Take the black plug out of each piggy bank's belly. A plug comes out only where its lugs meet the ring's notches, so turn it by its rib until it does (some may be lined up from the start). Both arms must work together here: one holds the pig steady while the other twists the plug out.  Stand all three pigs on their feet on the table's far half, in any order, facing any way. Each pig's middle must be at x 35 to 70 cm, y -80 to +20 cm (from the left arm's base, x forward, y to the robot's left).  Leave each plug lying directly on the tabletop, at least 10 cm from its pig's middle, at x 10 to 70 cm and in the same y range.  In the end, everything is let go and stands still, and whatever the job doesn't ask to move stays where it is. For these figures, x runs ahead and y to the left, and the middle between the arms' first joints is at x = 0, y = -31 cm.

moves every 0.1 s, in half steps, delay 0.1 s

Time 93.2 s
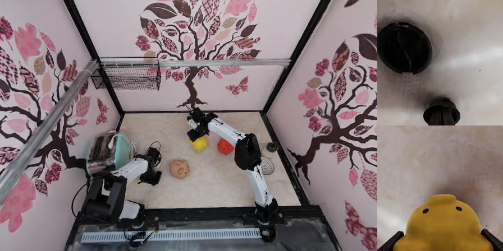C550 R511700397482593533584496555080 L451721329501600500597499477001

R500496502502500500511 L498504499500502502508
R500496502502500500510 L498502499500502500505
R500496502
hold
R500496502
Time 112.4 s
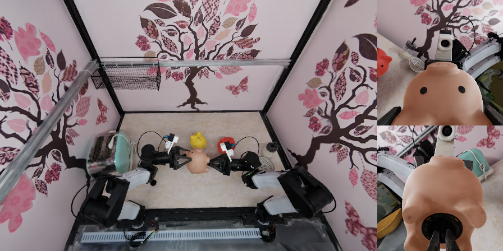C550 R520668335400494508503557582008 L504659339600495505501439421082

hold
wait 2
R494500499
R488500501
R484498502
R480500503
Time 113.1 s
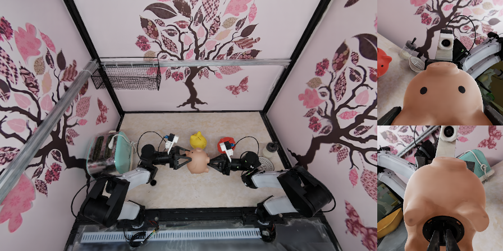C550 R519667334400494507502556583008 L504659339600495505501439421082

R487502505
R491502504
R495502503
R497502503
R497502503
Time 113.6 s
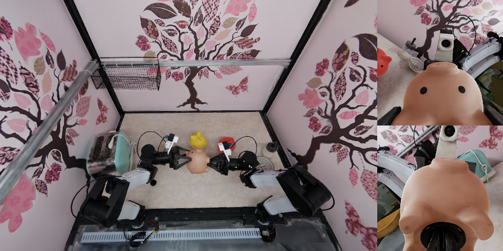C550 R517667335400494507502556583008 L504659339600494505501439421082

R497502503
R497502503
hold
hold
hold
hold
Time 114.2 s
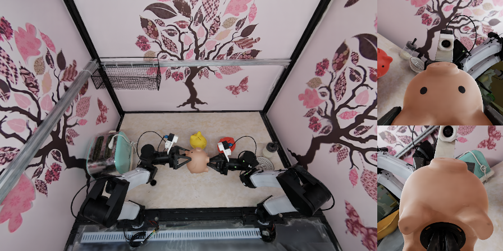C550 R517667335401494508503556583008 L504659339600494506501439421082

hold
R500502498500500498492
R500502498500500498492
hold
hold
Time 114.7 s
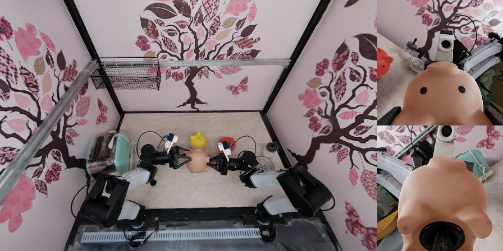C550 R517667335401494509504557582001 L504659339600494506501439421082

hold
hold
hold
R510500498494498501500
R518500498490498502500
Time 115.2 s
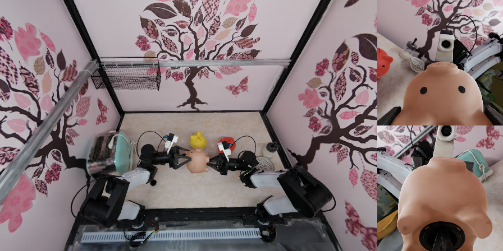C550 R517668335401495509504557582001 L504659339600494506501439421082

R518500498492498502500
R523500494492498502500
R526502496490498502500
R530502497490500502500
R533502498490502502500 L497500503
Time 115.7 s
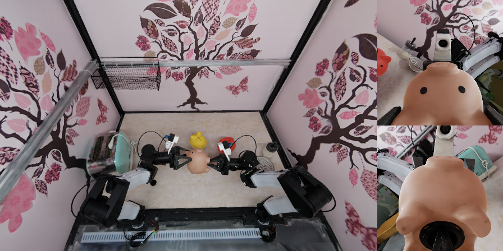C550 R518668334400495506501562578001 L505659338600494504500439421082

R535502500490502502500 L497500503
R531502499492502502500
R522500497
R517500494
R515500492
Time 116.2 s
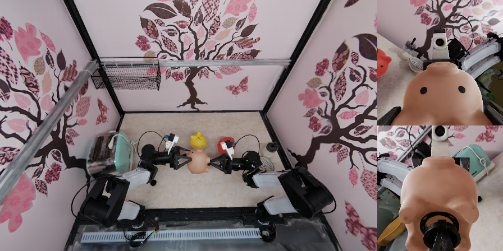C550 R521668335400495507502566575001 L504659339600494505501439421082

R513500495
R513500495
R514500497
R510500498
R506498499
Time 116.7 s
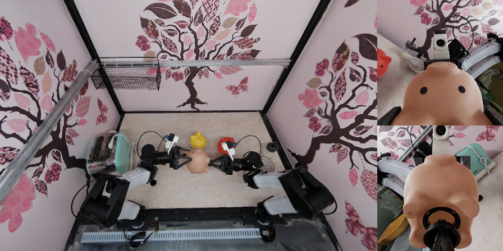C550 R523668335400495507502566575001 L504659339600494505500439421082

hold
hold
hold
hold
R510502500
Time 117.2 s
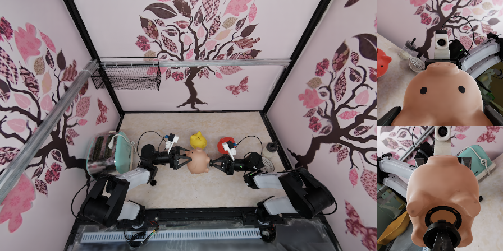C550 R523668334400494507501565576001 L504659339600494505500439421082

R520504499
R515520505500502492500 L490508502497498505490
R503536505500502484500 L481516507492494510490
R490560509499504471500 L475528514488488519490
R481580515497506462500 L474532519488484526490
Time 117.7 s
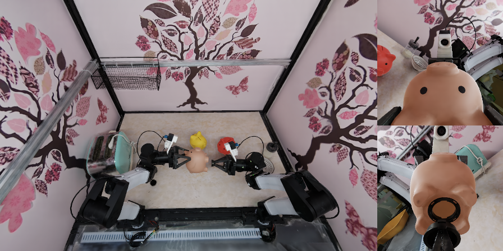C550 R526670335400498509505565576001 L502660340600497508504437422082

R478592522497508451500 L476542528486482536490
R479598524495508444500 L476558537480480544490
R491598521496506439500 L473570543477480551490
R497596515497502435500 L470580540477480557490
R509590510496500433500 L467582541477484561490
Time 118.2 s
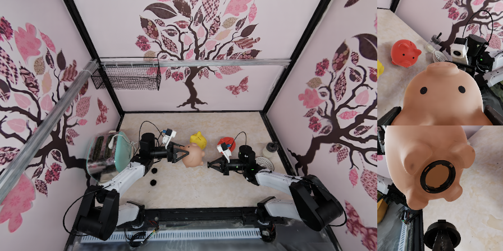C550 R523683339404524513525560575001 L499663349597517520526438426082

R514586505496496433500 L462586540476488563490
R523584503494496432500 L456582541476492563490
R528582497492494432500 L452576538476496563490
R534572496494492432500 L449570535478500563490
R538566497494492433500 L446566533478500563490
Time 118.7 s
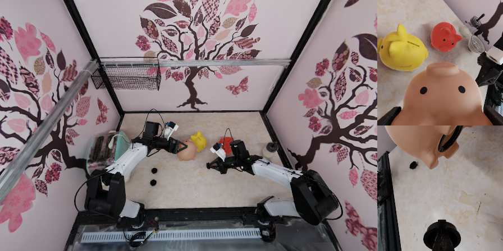C550 R525695343419557513545547576001 L493673364582551525553446434082

R545560498494490433500 L446562531477502561490
R549556497494490433500 L443560530476502561490
R550554494492490434500 L442560526476502561490
R552550494492490434500 L440562523474500562490
R556548493492490434500 L440562514474500562490
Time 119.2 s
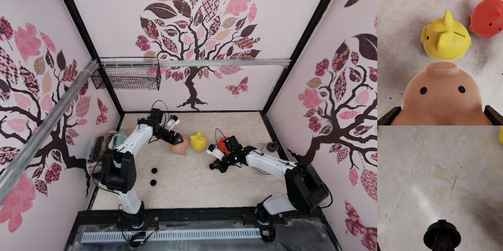C550 R531704345444582511557529577001 L485681378559578521570464438082

R558546494494490432500 L441562512474500562490
R558544492494490433500 L445564503476502563490
R556542493495490435500 L450562496476500561490
R545532489494492450500 L465550482479502548490
R541530490495492454500 L472544476481502542490
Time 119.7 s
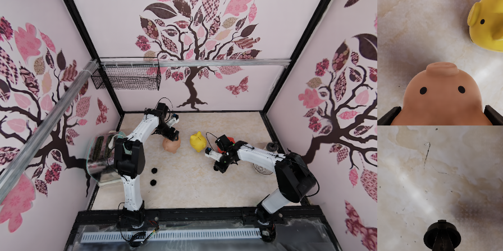C550 R540711346475596509560508579001 L476691387529594516580486442082

R535526490496492456500 L473538474482502535490
R531526491496492458500 L476536477485502532490
R527522492496494466500 L482534477486502526490
R522518491494496475500 L486532475486502520490
R517516492494498483500 L492530475487502513490
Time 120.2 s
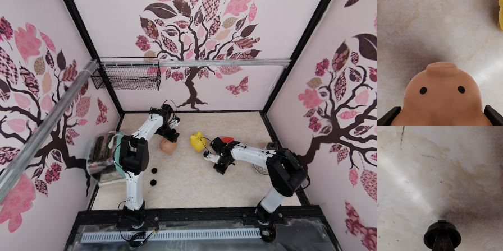C550 R544716346494599510558496581001 L472697388512598514582498442082

R510518491493498487500 L494530475488500509490
R508520490493498489500 L498534474487502507490
R506524490494498491500 L499538471487502507490
R505520488494498491500 L499536469485502508490
R507518486494498491500 L499532469485502508490
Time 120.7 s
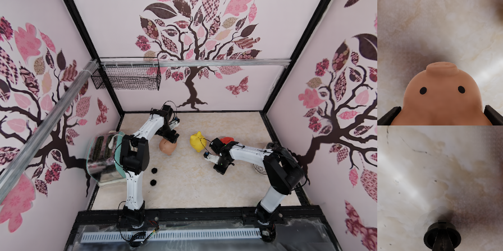C550 R545718347497599510558494581001 L471699388511599513582499442082

R508516482492498492500 L499526469487502507490
R510516481491498490500 L499524469487502505490
R511514479491498490500 L499524469485502506490
R511514479489498490500 L499522469487502505490
R510512481492498492500 L499520471487502505490
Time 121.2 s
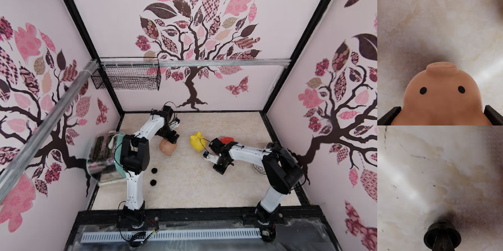C550 R544719347497599510558493581001 L471700388510599513581499442082

R511508485492498494500 L498516476489500505490
R508502490495498495500 L496510482493500504490
R504500493 L496510482493500504490
L496510482493500504490
L496508482493500504490
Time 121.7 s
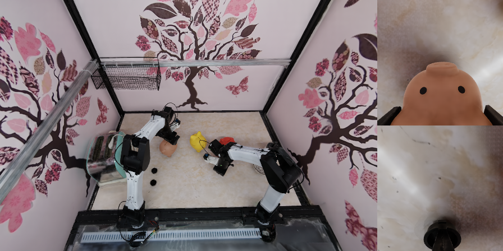C550 R546720345501600507557494582001 L472701387509599512581499442082

L496510484492500502490
R497498503 L496508484492500502490
R497498505 L496508484492500502490
R497498505 L496508484492500502490
R497498505 L496508484492500502490
R497498505 L496508484492500502490
R497498505 L496508484492500502490
R497498505 L496508484492500502490
R497498505502500501514 L496508484492500502514
R497498505502500501508 L496508484492500502508
R497498503502500501505 L496508484492500502508
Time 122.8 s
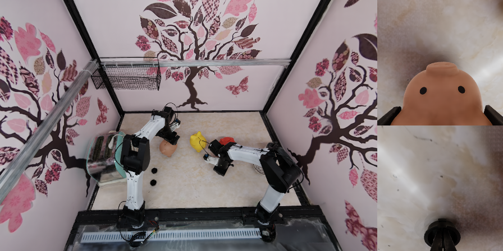C550 R546721345501600506557495582007 L471702385508599509581499441086

R499498502 L501498506
R499498502 L504494516505498497500
L504494516505498497500
L504494516505498497500
L504494516506500499500
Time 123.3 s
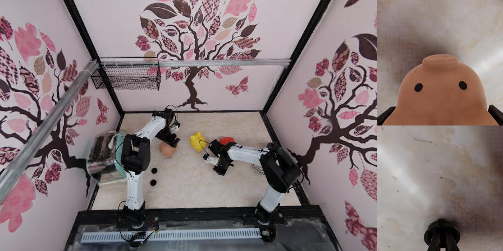C550 R546721345501600506557494582007 L470703383506600505581498441090

L504494516506500499500
L503478514508500498500
L501462512507500496500
R501472498 L500438508508500498500
R501446498 L499418502506500499500
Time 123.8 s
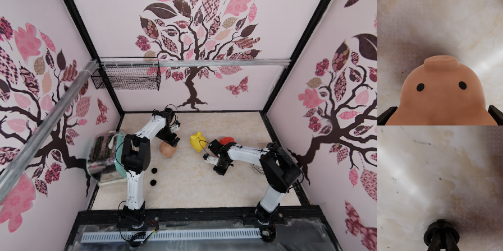C550 R546721345501600507557494582007 L471701384507600506581498441090

R501422498 L499418496
R501408498 L496426491
R506428490 L495448487
R510452483493500496500 L495464489
R514472480492500494500 L496476493
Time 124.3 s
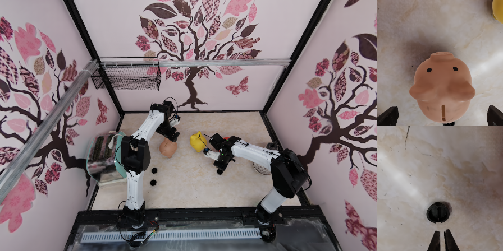C550 R544707347498599510557493582007 L471690384507599508581499441090

R510478483493500496500 L497480497
R508474490 L498482500
R504470493 L499482502
R501470496 L499482502
R503476495 L499484502
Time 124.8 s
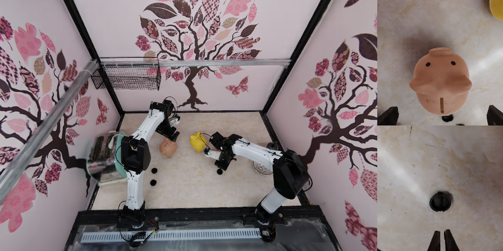C550 R545704346500600507557494582007 L471688383507600507581498441090

R503484495 L499486502
R503488495 L499488502
R501488496 L499488504
R501488498 L499488504
R501488498 L499488504
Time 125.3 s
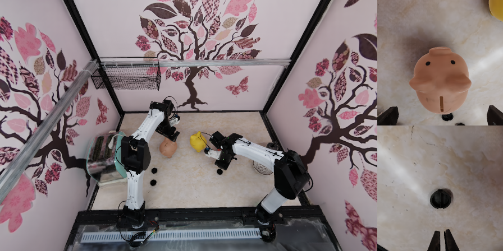C550 R546703345501600507557494582007 L471687383507600506581498441090

R500490498 L499490502
R500494498 L498494500
L498494500
L498494500
L498494500
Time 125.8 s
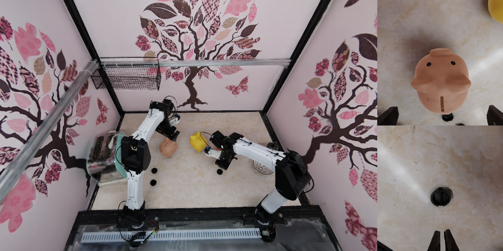C550 R546702345500600507557494582007 L471687384507599507581498441090

L498494500
L498494500
L498494500
L498494500
L498494500
L498494500
L500496500
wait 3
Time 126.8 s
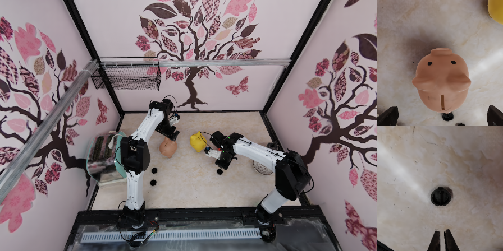C550 R546702345500600507557494582007 L471686384507599508581499441090

hold
R500500500500502500540
R500500500500502500540
R500500500500500500540
R500500500500500500540
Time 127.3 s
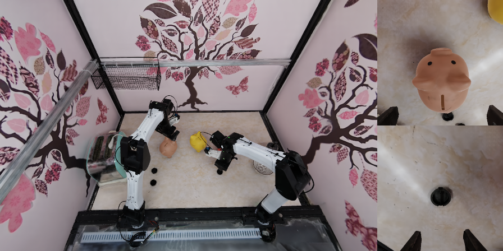C550 R546702345500600507557494582051 L471686384507599508581499441090

R500500500500500500534
R500500500500500500515
hold
hold
hold
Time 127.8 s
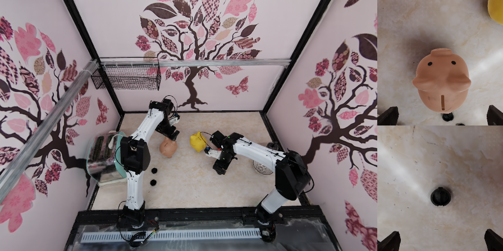C550 R546702345500600507557494582089 L471686384507599508581499441090

hold
hold
hold
hold
hold
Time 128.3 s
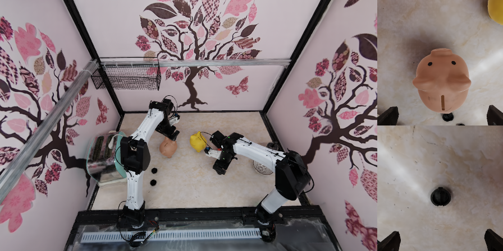C550 R546702345500600507557494582089 L471686384507599508581499441090

hold
hold
hold
hold
hold
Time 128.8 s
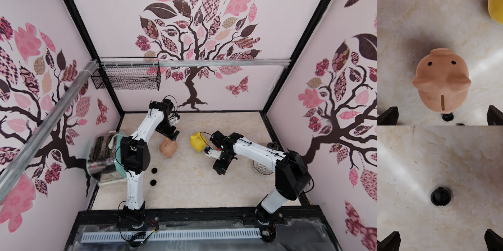C550 R546702345500600507557494582089 L471686384507599508581499441090

done
